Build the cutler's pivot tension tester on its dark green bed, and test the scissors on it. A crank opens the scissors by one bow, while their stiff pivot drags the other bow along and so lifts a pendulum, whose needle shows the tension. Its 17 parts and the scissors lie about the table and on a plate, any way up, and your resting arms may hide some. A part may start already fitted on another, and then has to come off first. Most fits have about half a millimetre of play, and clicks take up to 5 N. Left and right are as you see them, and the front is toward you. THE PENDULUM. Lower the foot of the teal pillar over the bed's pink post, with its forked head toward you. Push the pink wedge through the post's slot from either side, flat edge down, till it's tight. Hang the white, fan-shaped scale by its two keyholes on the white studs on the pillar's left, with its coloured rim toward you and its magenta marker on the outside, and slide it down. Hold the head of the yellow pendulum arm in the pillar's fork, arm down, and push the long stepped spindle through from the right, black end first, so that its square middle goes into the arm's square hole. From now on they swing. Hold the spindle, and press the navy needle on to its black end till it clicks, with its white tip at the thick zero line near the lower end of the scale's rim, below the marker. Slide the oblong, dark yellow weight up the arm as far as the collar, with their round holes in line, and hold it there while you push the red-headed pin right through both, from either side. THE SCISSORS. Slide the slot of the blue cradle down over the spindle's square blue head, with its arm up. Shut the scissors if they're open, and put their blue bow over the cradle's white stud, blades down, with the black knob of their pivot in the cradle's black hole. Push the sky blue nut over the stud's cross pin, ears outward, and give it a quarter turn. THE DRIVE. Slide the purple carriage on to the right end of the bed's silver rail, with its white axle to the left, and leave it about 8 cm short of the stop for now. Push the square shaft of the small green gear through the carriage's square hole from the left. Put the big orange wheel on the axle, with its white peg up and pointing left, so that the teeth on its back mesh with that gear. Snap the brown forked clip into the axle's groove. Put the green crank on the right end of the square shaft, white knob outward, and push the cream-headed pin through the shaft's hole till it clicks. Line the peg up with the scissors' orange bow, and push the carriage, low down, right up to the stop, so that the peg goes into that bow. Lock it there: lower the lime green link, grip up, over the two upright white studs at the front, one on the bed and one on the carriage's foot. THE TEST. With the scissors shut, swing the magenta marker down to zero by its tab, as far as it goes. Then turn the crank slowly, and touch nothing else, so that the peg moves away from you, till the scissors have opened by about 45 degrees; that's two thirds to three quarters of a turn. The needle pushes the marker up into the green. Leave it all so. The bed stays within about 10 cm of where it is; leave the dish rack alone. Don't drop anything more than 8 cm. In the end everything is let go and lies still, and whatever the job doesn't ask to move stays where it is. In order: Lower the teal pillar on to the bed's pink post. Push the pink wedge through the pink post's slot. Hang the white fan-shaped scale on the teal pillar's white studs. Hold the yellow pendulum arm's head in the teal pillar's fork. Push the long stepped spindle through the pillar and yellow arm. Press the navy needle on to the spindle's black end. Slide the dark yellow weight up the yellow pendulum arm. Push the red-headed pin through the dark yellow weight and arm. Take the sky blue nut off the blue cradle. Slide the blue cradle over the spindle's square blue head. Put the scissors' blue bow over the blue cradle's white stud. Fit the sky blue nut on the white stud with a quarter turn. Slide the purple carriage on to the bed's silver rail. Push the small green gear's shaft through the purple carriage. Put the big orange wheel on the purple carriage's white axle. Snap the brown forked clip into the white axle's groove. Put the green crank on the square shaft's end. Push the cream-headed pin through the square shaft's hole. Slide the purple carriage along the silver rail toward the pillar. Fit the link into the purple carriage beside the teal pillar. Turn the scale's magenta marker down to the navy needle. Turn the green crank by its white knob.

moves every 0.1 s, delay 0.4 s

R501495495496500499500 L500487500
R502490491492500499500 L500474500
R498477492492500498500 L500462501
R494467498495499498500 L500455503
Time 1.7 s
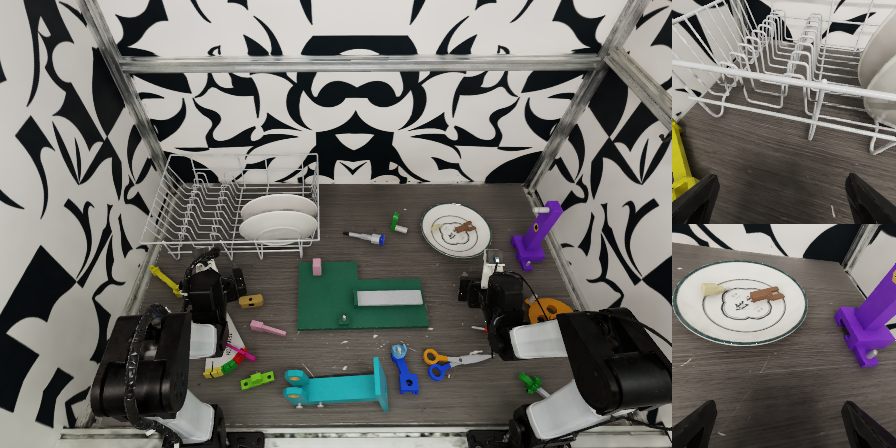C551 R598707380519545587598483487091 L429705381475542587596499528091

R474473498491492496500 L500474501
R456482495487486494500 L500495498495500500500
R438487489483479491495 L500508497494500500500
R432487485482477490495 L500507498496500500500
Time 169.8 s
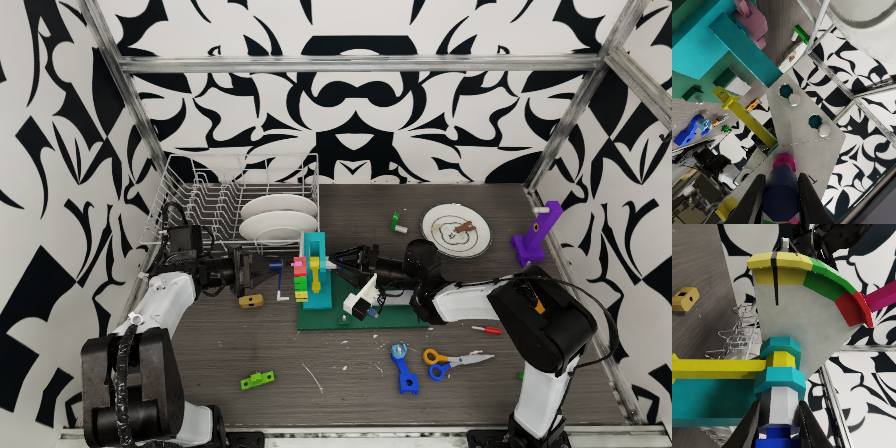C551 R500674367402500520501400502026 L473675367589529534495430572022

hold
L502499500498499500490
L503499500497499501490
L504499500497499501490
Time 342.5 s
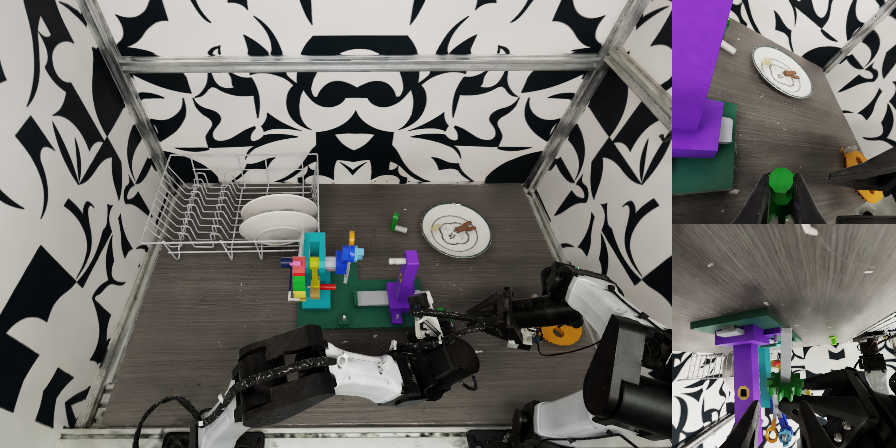C551 R578693344421559514475491404028 L561694347536533587583445487014

R463481533504490513512 L432470479500499502490
R459486529504491514508 L442457475500500504490
R456491525503492513513 L475438489500502501490
R455493525504493513509 L500434501500504500490
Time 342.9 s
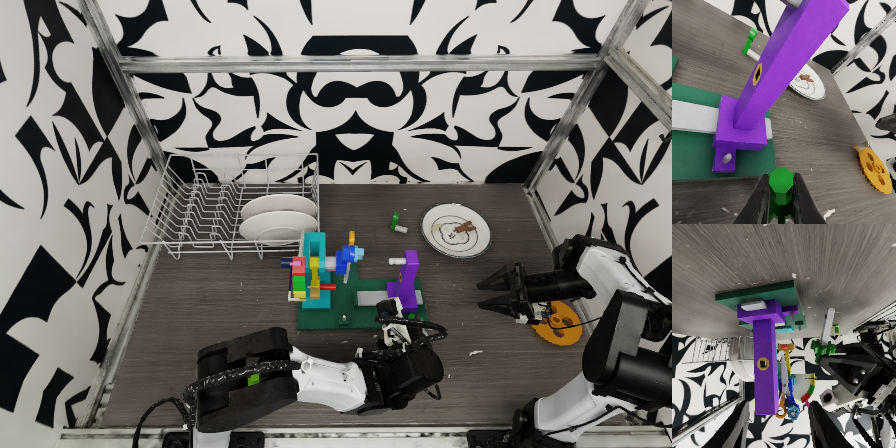C551 R580684355418556512481494402045 L544693343536534587583446487015

R457495522504493511506 L508456524500502501490
R459497520503492510500 L506476539500500500490
R474498515502495508500 L499500530499501503490
R486499511501498506500 L503507513499503504490
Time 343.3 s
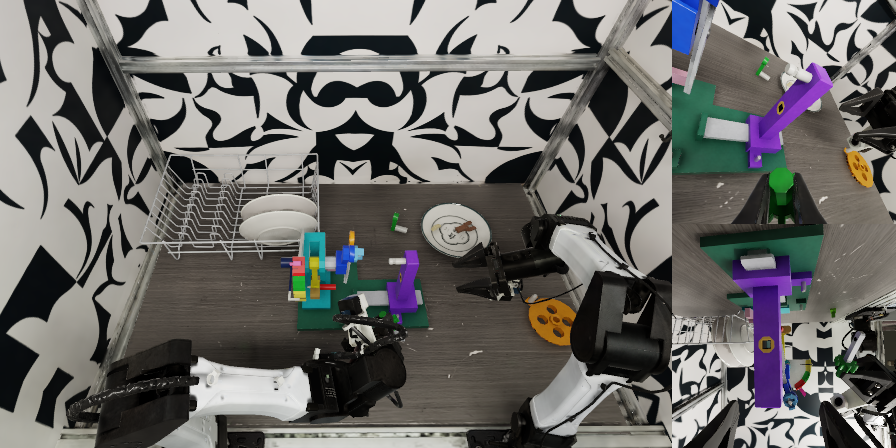C551 R566679363412547502496497400063 L530672339537531587580442486015

R495500506500501505500 L508501499500505502490
R497500505500501504500 L509497496500505500490
R498500505501501504500 L508497496500505500490
R498501504501500504500 L508497497500505499490
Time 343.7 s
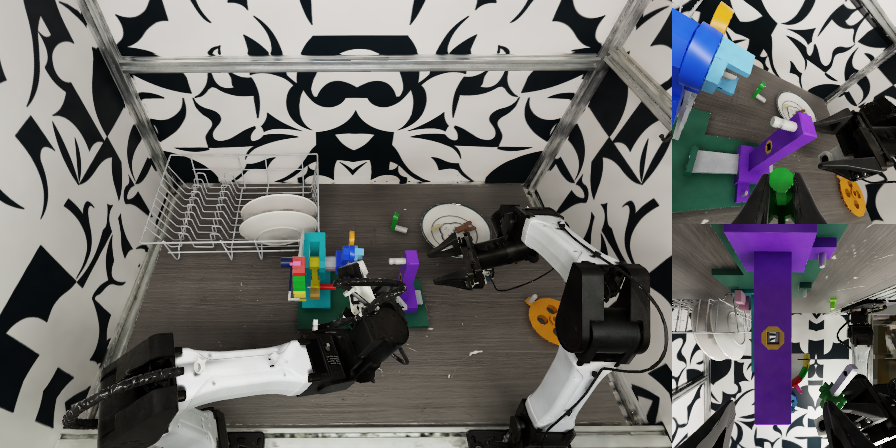C551 R556679367409542496504499400064 L529666349533531589581442490015

R499501503 L506497497500504499490
R499502502 L505496498
L503496499
L501496500
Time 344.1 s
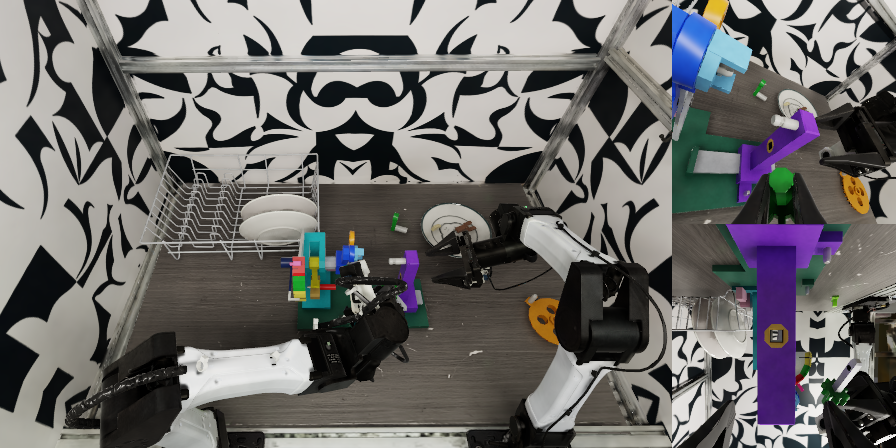C551 R556678368409541497503500400064 L530667349534532589581443489015

L500497500
hold
hold
hold
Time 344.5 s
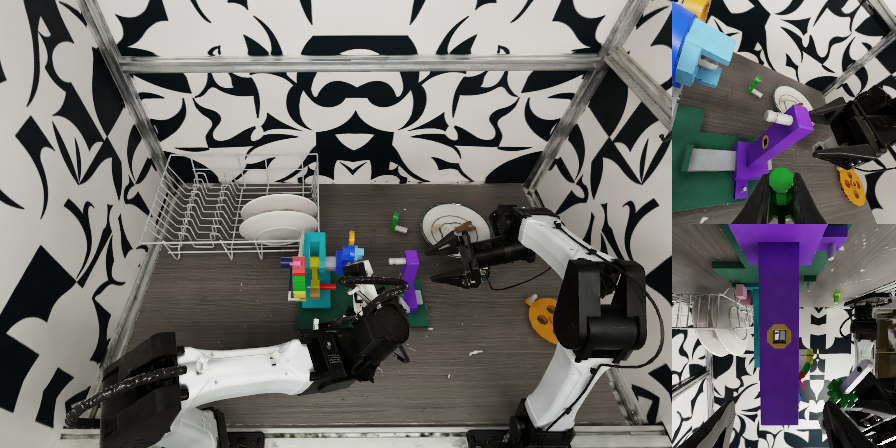C551 R555679368408538497503499400064 L531667349537532587581443487015

R494503503500501499500
R487506507501503499500
R483508507
R479507502
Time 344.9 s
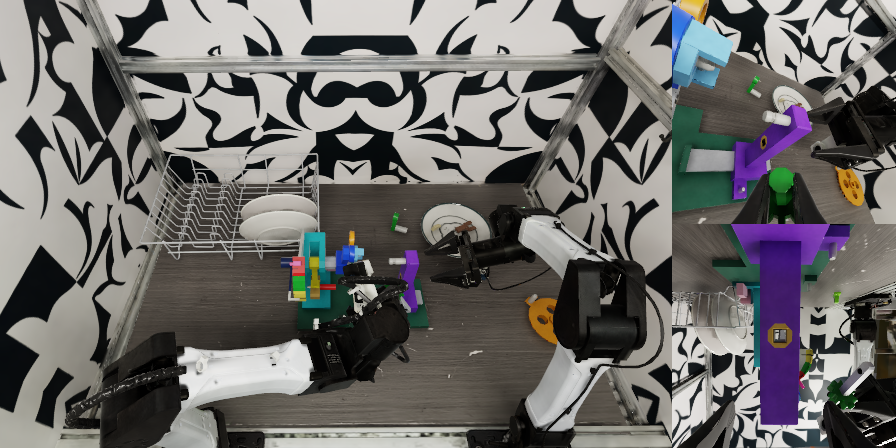C551 R555679368408538497503500400064 L531666349537531587581442486015

R479501502
R479498502503501500500
R480498499
R480500495502500499500
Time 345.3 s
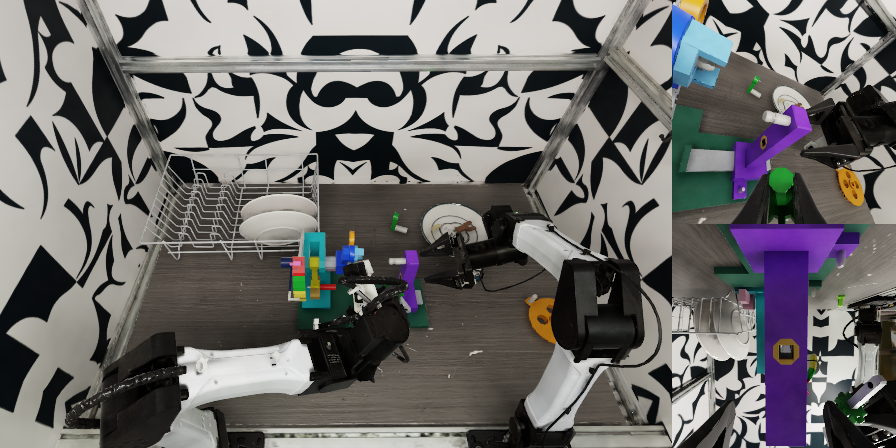C551 R552682370408538498502499400064 L531666349537531587581442486015

R487498495
R493494499
R499493501503501499500
R500494500503501498500
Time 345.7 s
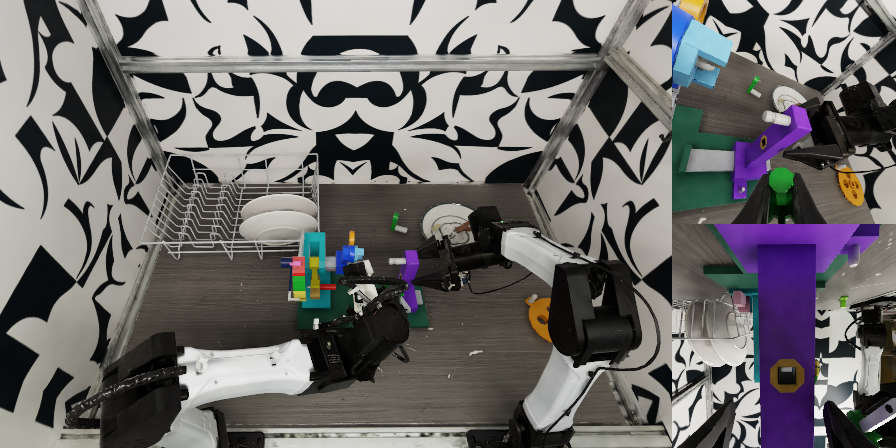C551 R545685369407538496503498400064 L531666349537531587581442486015

R500494499503501498500
R500494500503501498500
R500495499
R500498499
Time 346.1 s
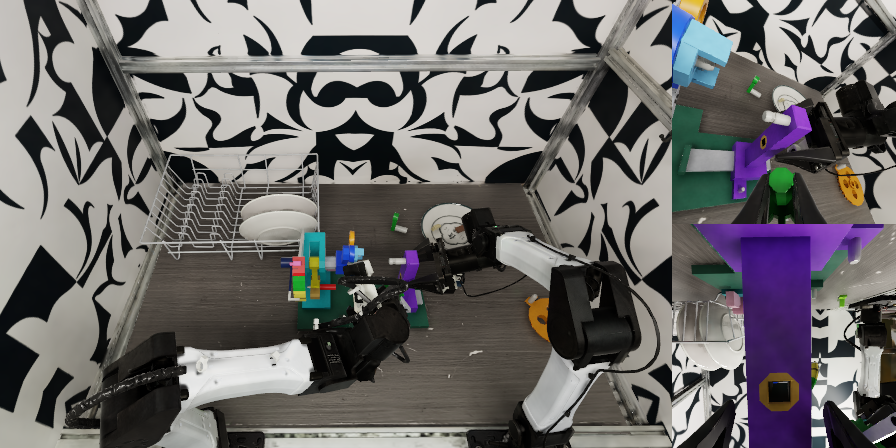C551 R543686368407537496503497400064 L531666349537531587581442486015

R500502499
R499503499
R500502499
hold
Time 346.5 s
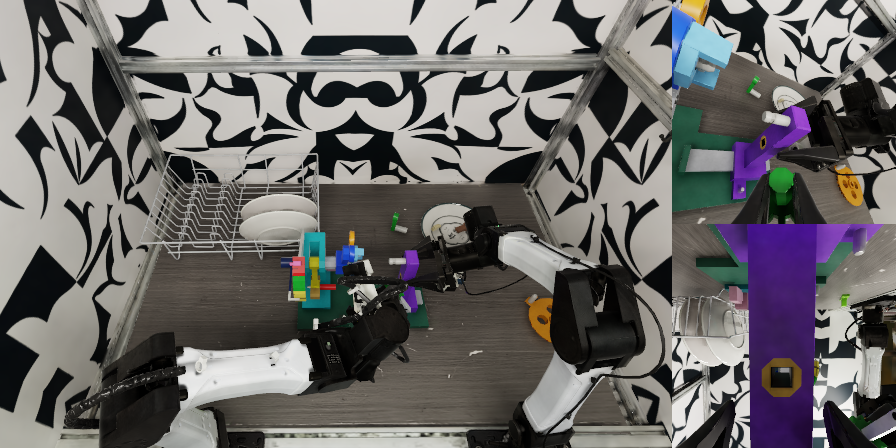C551 R543683369408538498503500400064 L531666349537531587580442486015

hold
hold
R500500500500500501460
R500500500500500501460
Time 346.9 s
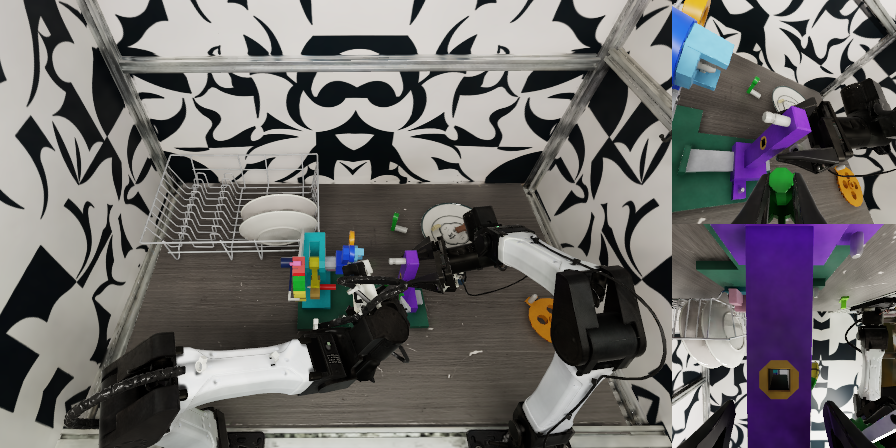C551 R543684368408539498502499400064 L531666349537531588580442487015

R500500500500500501476
R500500500500500500487
R500500500500500500487
R500500500500500500487
hold
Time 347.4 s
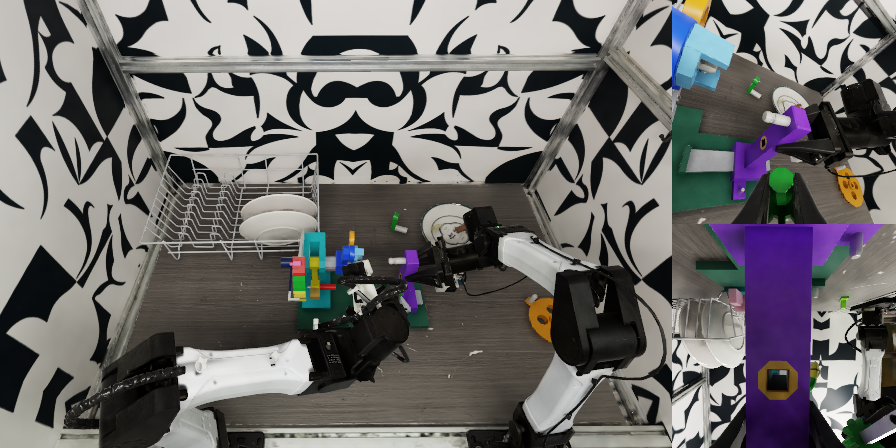C551 R543684368408539498502499400036 L531666349537531588580442487015

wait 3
L488506490500498498490
L475512480501496497490
L465524466501495493490
L461533461500494490490
L469541464499491475490
L476545471498488462490
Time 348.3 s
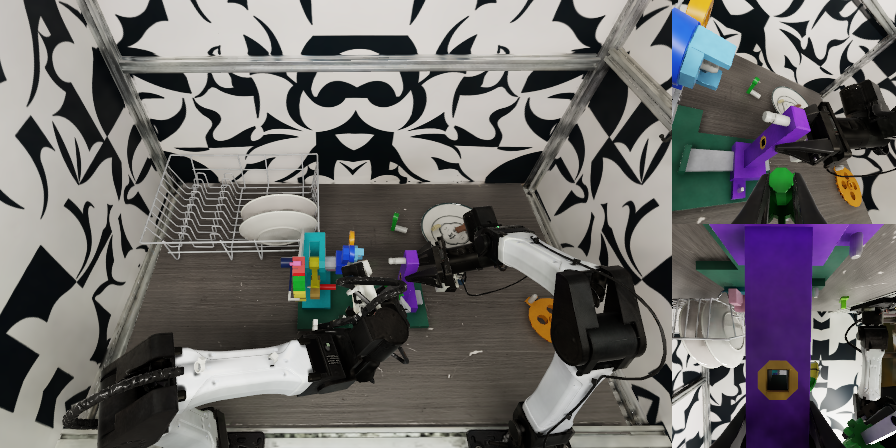C551 R543684368408539498502499400036 L529666346537530588579440487015

L486545489497487452490
L493540505497487446490
L499529528498489450490
L501519544500490454490
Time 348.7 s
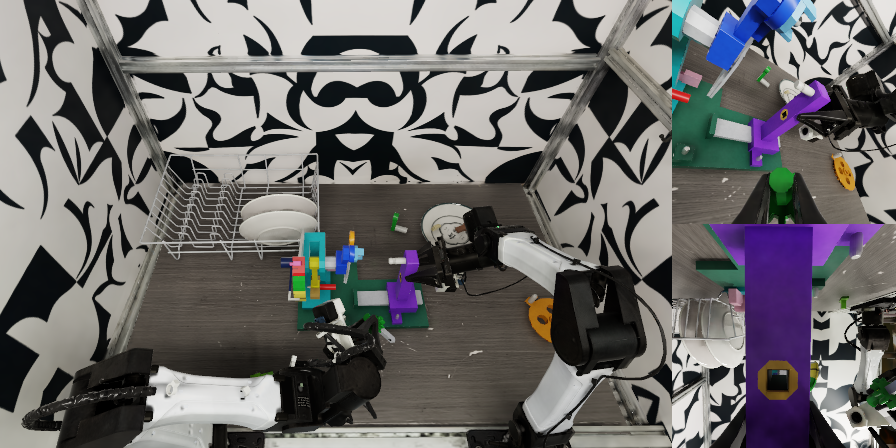C551 R543684368408539498502499400036 L520676333539526589572431489015

L501507553501492463490
L504500550501496472490
L509489543502499477490
L509491538501501483490
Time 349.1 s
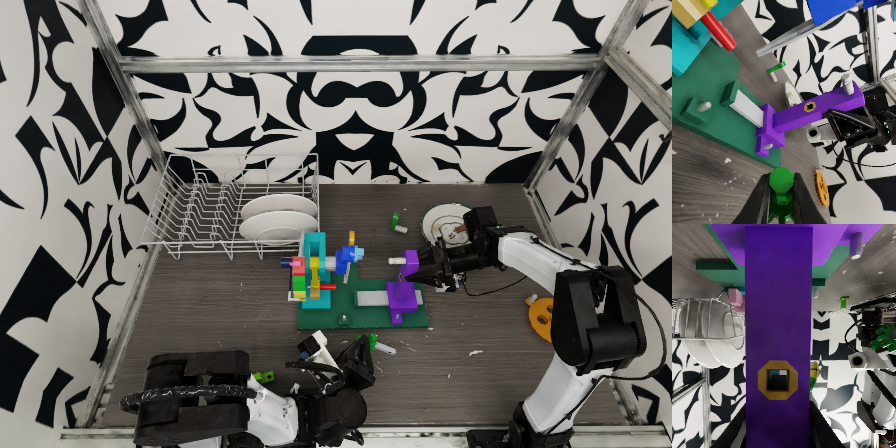C551 R543684368408539498502499400036 L518696338532514594540408500015

L506498531500502489490
L504502527499502493490
L505504523499503495490
L505504521499503496490
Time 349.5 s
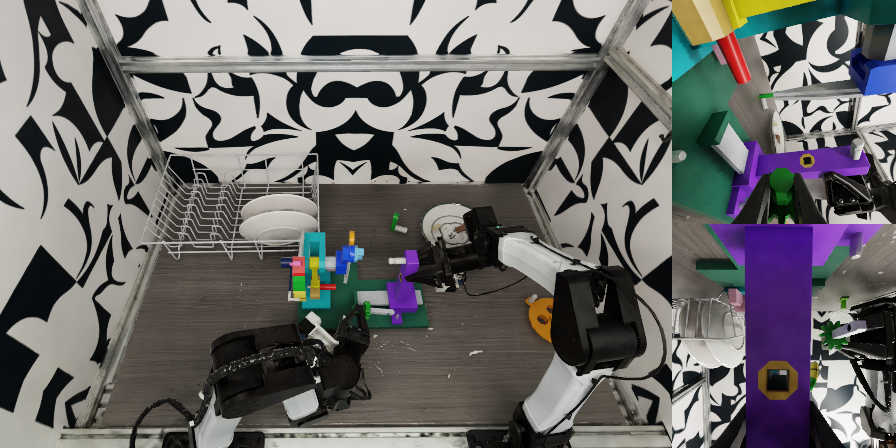C551 R543684368408539498502499400036 L517694353525505597516401500015

L504505521499503497490
L502504521499502498490
L502508514498503501490
L503513507497503503490
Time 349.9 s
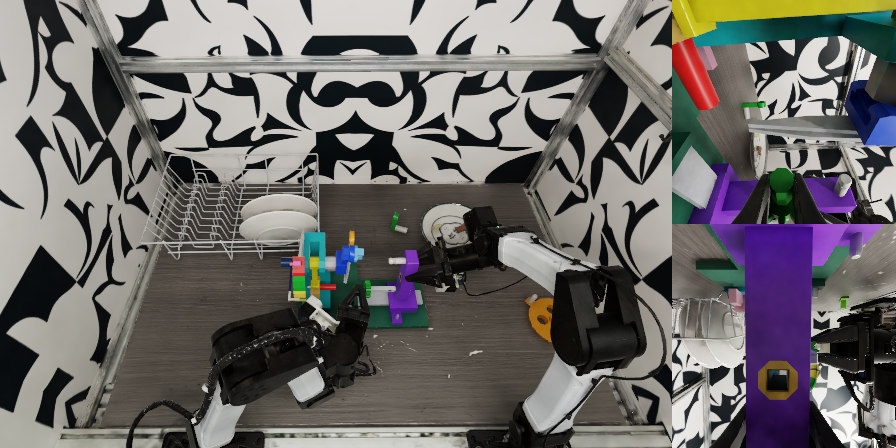C551 R543684368408539498502499400036 L517690362522500598504400499015

L504516501497504504490
L504515500497504504490
L504514500497504504490
L504515500497504504490
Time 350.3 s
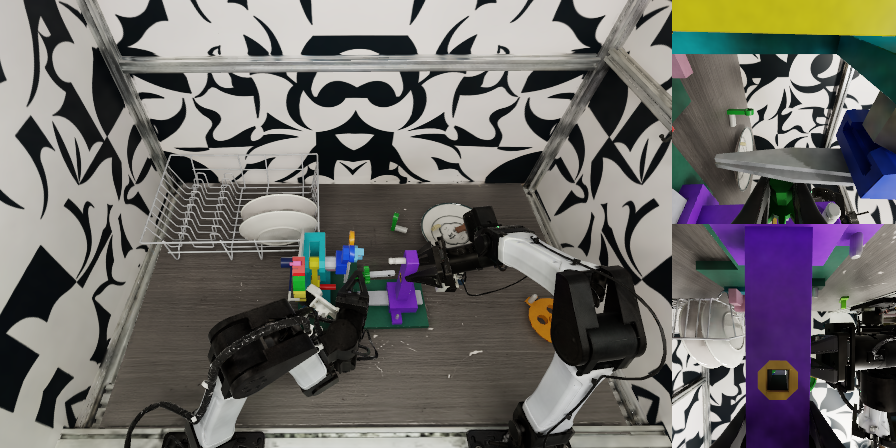C551 R543684368408539498502499400036 L517687368520497598498400497015

L503514500498503504490
L501511500498502503490
L500506500
L499501500
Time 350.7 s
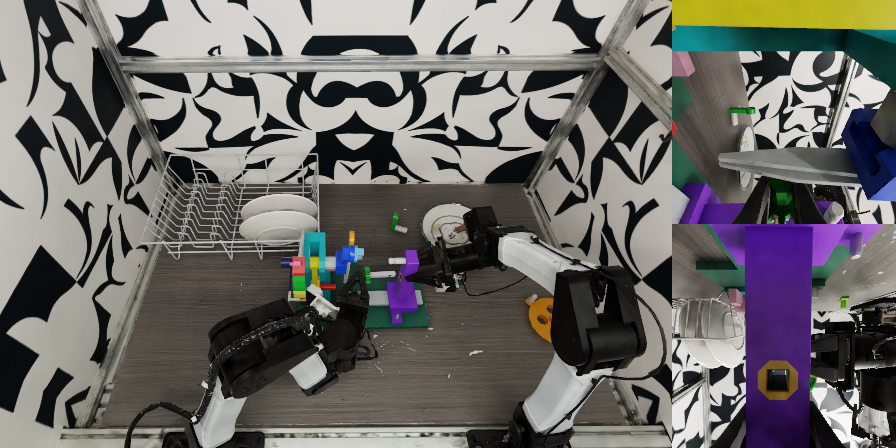C551 R543684368408539498502499400036 L518688368522498598498400498015

hold
L498499500
L498499500
L498499500
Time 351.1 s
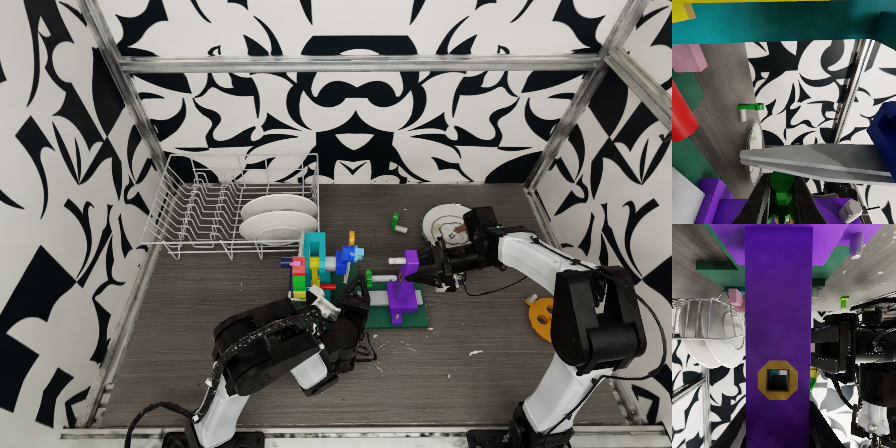C551 R543684368408539498502499400036 L519691368524500597501400500015

hold
hold
hold
hold
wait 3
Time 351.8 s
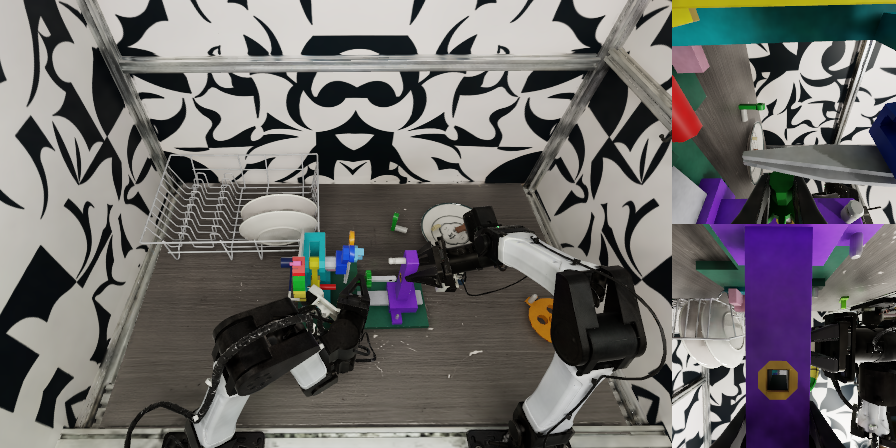C551 R543684368408539498502499400036 L518691368524501597502400500015

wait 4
L501498501
L503497502
L505497502
L507497502
L507496502
L507496502
L506497501
L506497501
L506497501
L506497501
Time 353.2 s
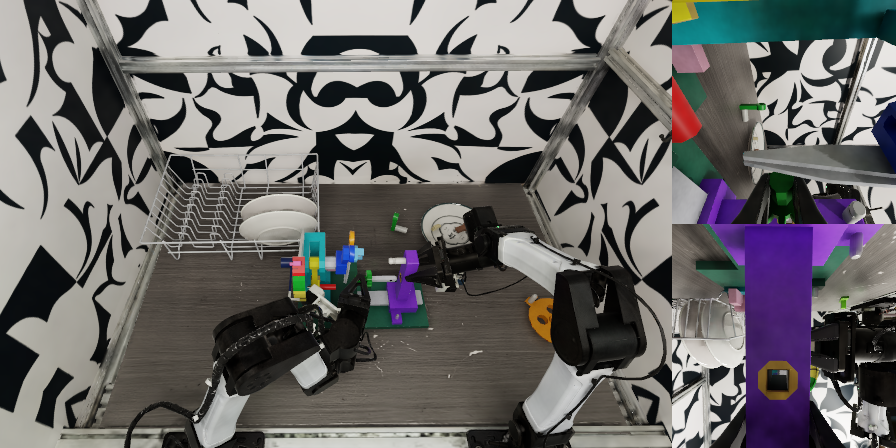C551 R543684368408539498502499400036 L519691369524501597502400501015

L504498501
hold
hold
L500502500
hold
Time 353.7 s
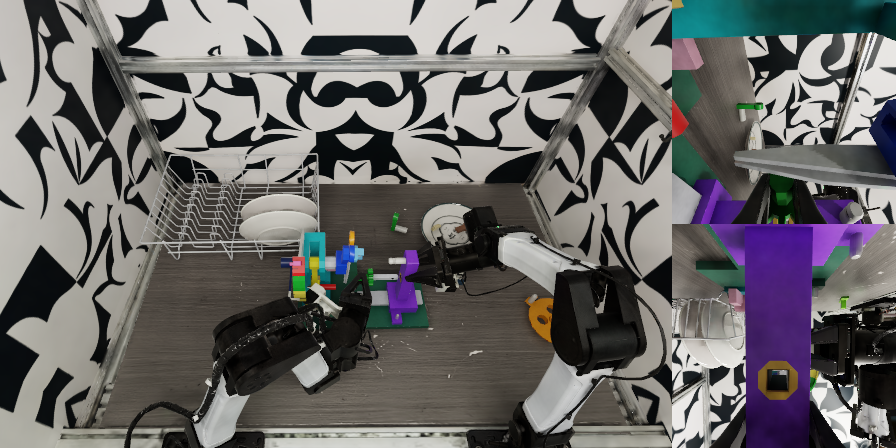C551 R543684368408539498502499400036 L519690369524500597501400500015

hold
hold
hold
L500502500
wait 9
L501500499500500499490
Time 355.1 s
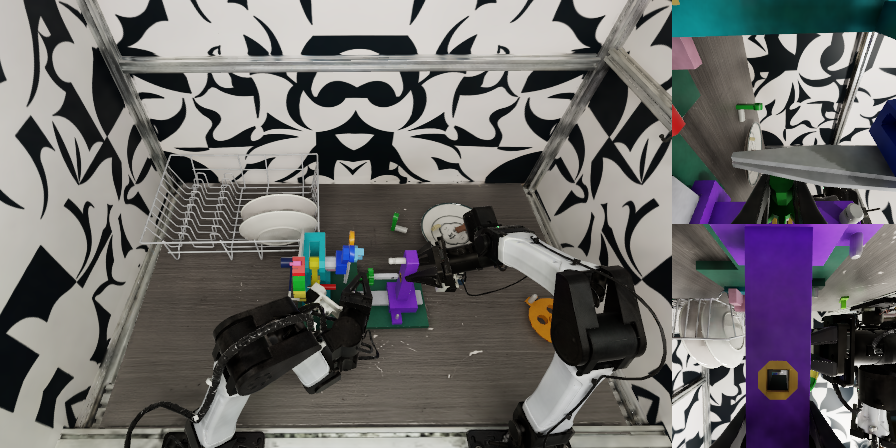C551 R543684368408539498502499400036 L520690369524500597501400500015

hold
L502500499
L503499499
L505498499
L507498499500501498490
L508499499
L508500498500502499490
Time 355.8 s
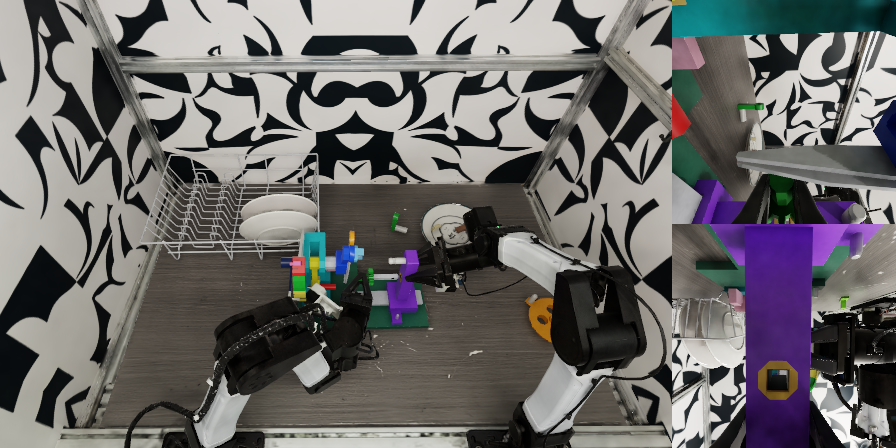C551 R543684368408539498502499400036 L520691369524501597501400500015

L510500498
L511499498
L512498498
L500500500500500500490
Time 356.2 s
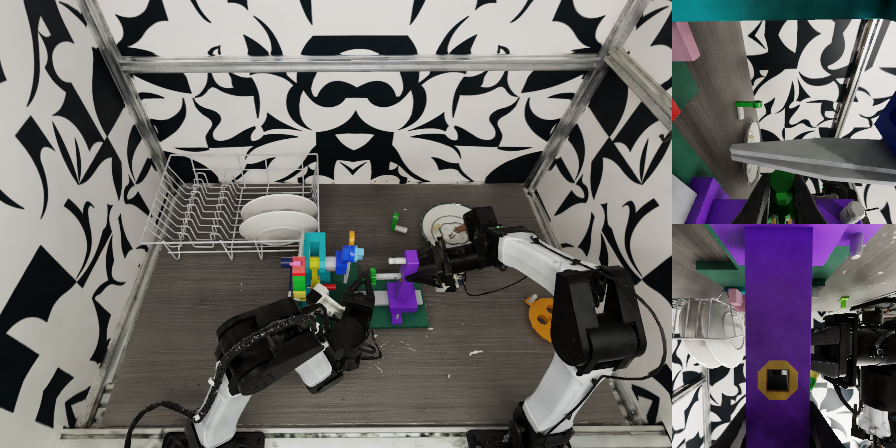C551 R543684368408539498502499400036 L521690369523500597499400500015

hold
hold
hold
L501500499499502501490
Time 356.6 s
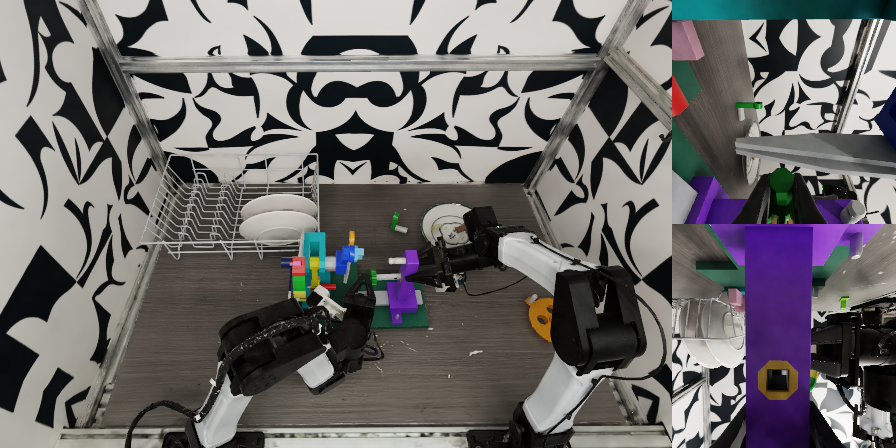C551 R543684368408539498502499400036 L521691369522500598499400500015

L500501499498504502490
L501501498498504502490
L501500498498503502490
L501498498
L502498498499502501490
L504498498
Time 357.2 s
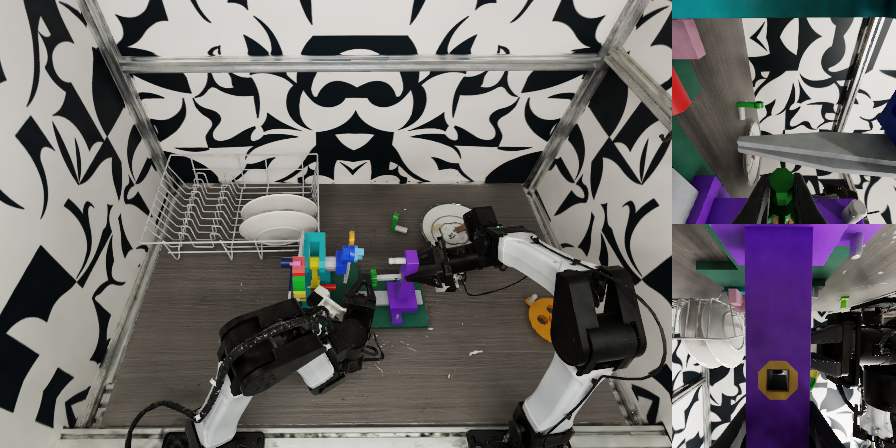C551 R543684368408539498502499400036 L521691369523501597499400501015

L506498499
L508497499499503501490
L510497499499503501490
L510497498500503501490
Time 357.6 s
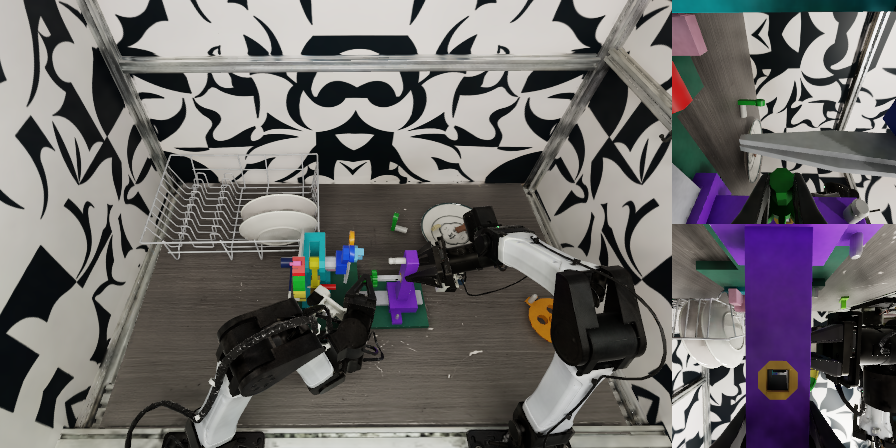C551 R543684368408539498502499400036 L522691369523502597499400502015

L512497498500504502490
L515497498500504502490
L514497498500503502490
L514497497500503501490
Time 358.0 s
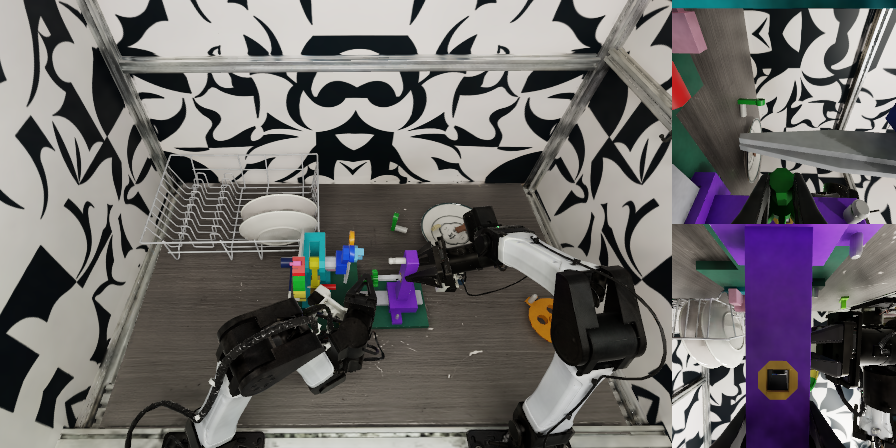C551 R543684368408539498502499400036 L522691369524502597498400502015

L515498497
L513498497
L514498497
L514498497
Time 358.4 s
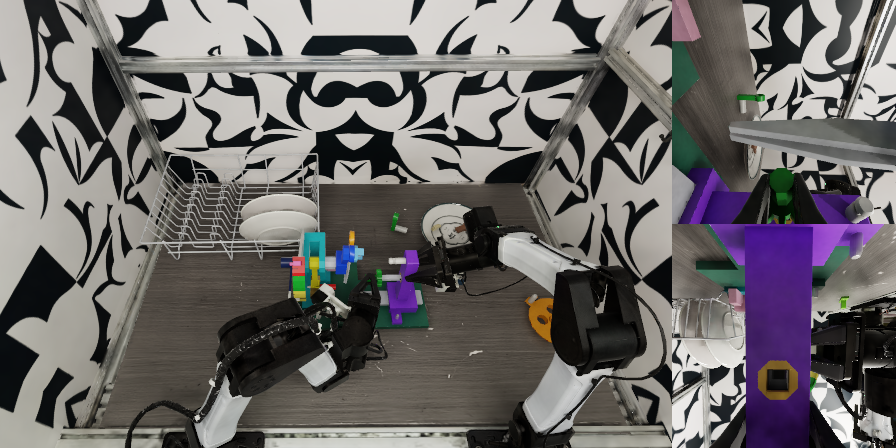C551 R543684368408539498502500400036 L525691369525503597499400503015

L513498497
L513498497
L515498497
L514498497
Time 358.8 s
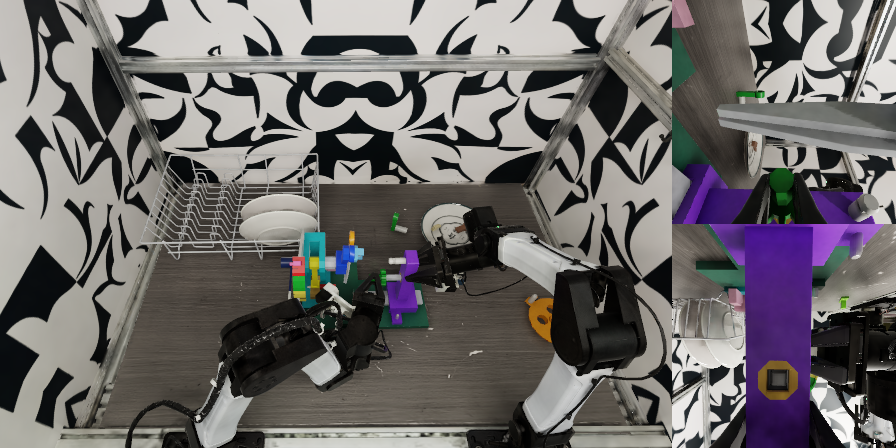C551 R543684368408539498502500400036 L527691369526503597500400503015

L514498497
L514498497
L513498497
L514498497
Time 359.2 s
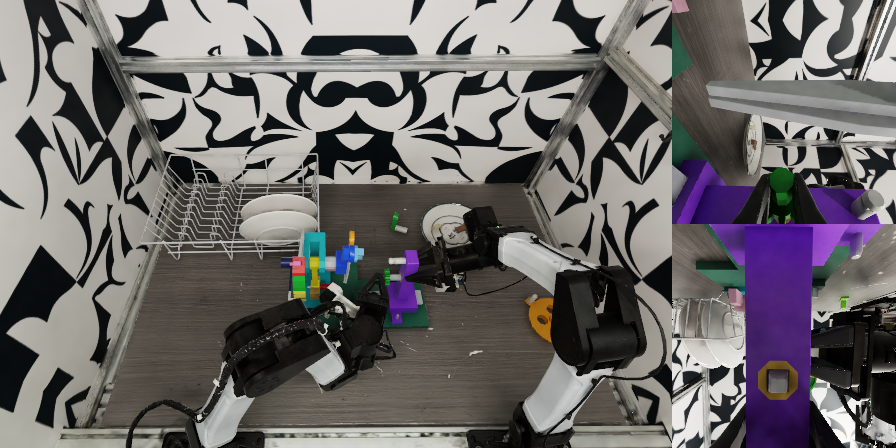C551 R543684368408539498502500400036 L529691369526503597500400503015

L515498497
L514498497
L514498497
L513498497
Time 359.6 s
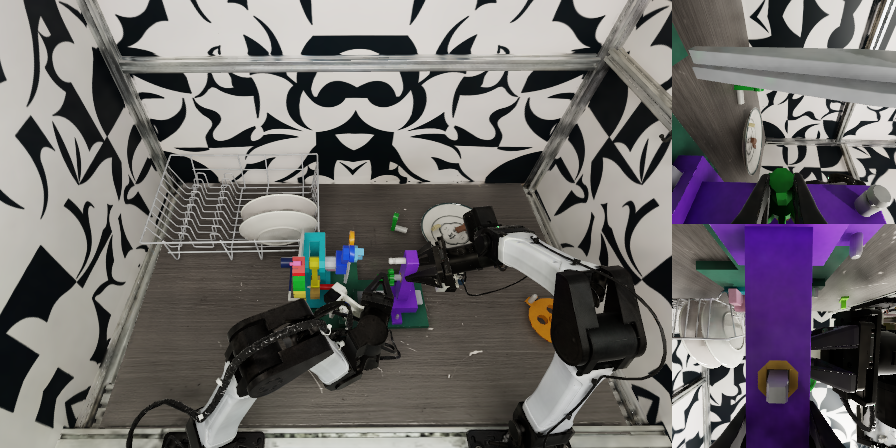C551 R543684368408539498502500400036 L532691369526503597500400503015

L513498496
L513498496
L511498496
L510498496
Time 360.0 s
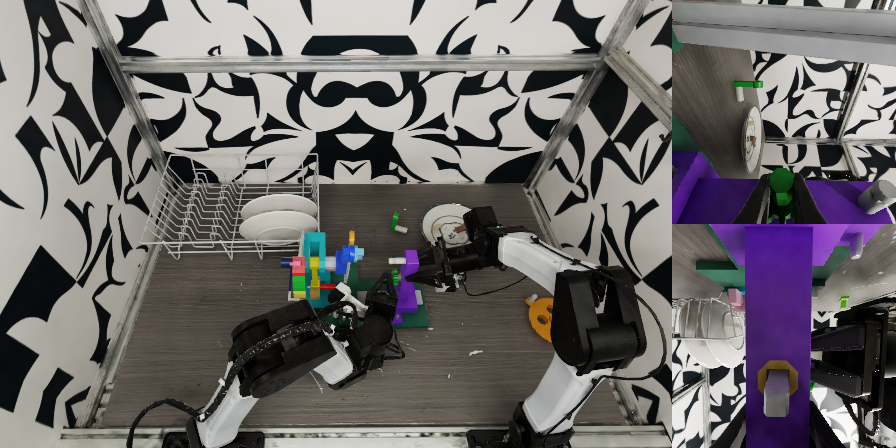C551 R543684368408539498502499400036 L534691369526503597500400503015

L509498496
L509498496
L509498496
L509498496
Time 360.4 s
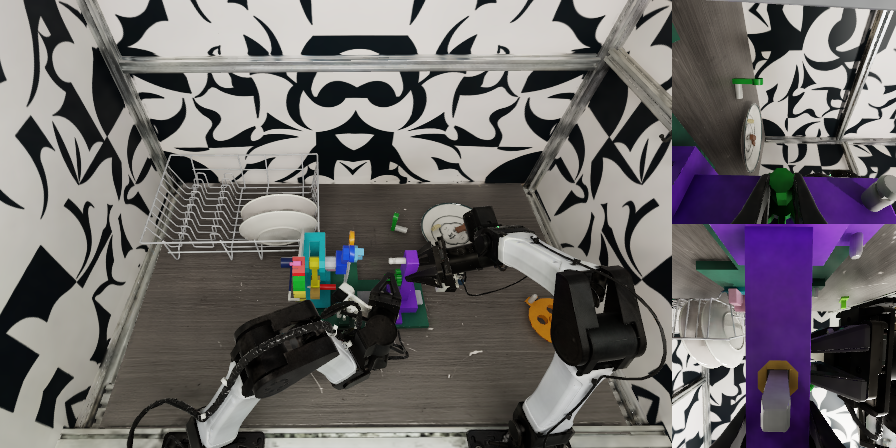C551 R543684368408539498502499400036 L536691369526503597500400503015

L508498497
L508498497501503500490
L508498497501504500490
L508498497500504500490
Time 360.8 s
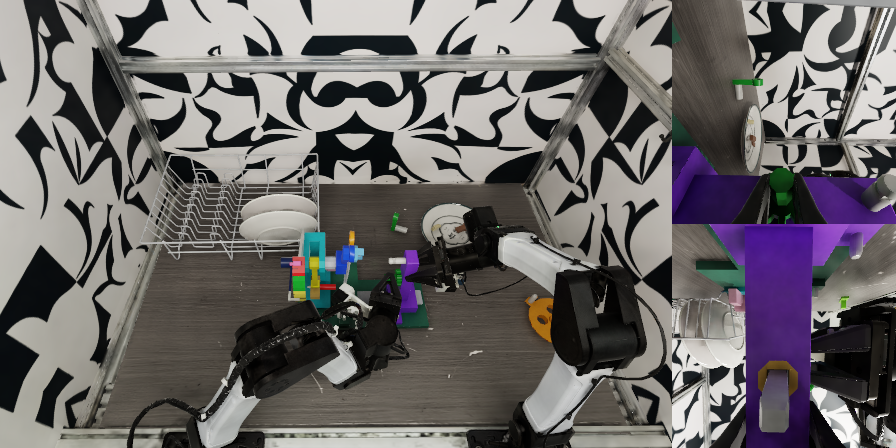C551 R543684368408539498502499400036 L536691369525503597500400503015

L505499498500502500490
L502500499
L501500499500501500490
L502500499500501500519
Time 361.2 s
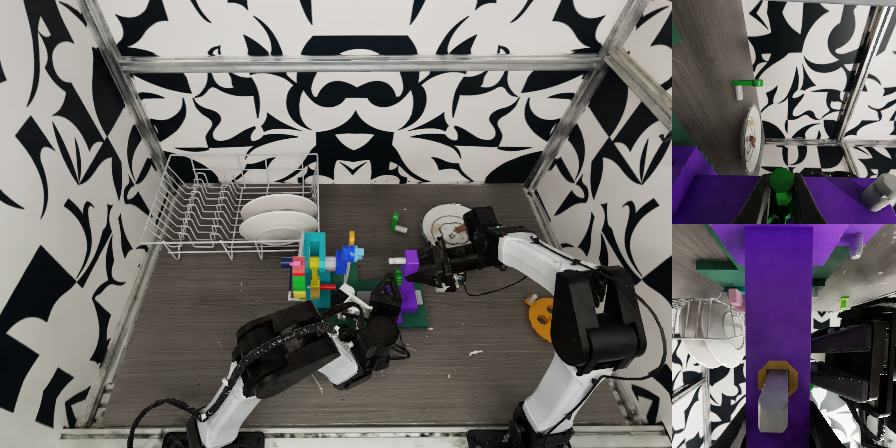C551 R543684368408539498502499400036 L536691369524503597500400503015

L502500499500501500519
L501500499500501500516
L497503501
L497503501
L497503501
L497503501
L497503501
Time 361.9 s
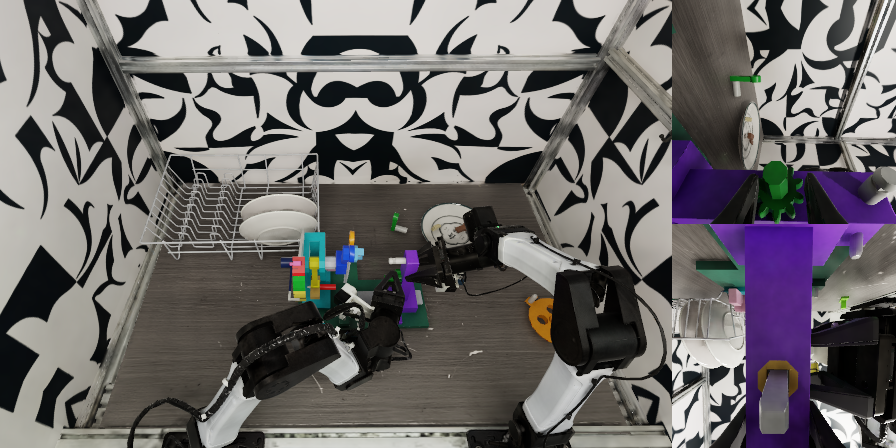C551 R543684368408539498502499400036 L537690369525502597499400502032

L497503501
L497503500
L497503500
L498502500
L498501501
L498500501
L498500500
R500500500500500500519
R500500500500500500519
R500500500500500500514
L498500501
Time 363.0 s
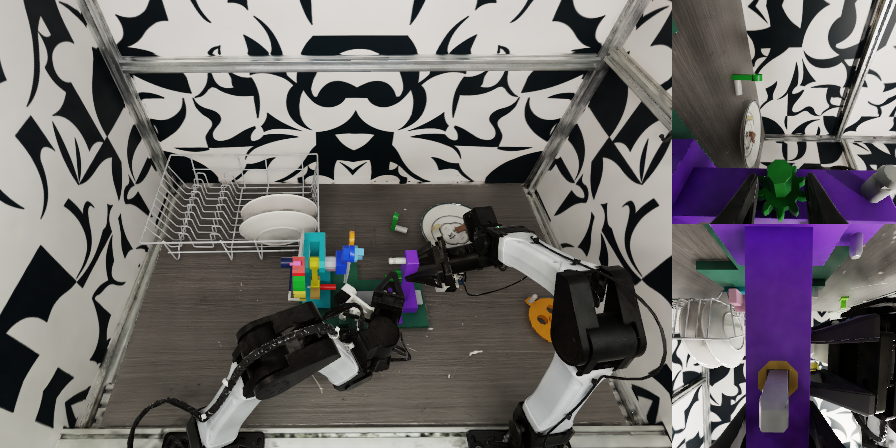C551 R543684368408539498502499400036 L537691368526503596500400503032

L498500501
hold
hold
hold
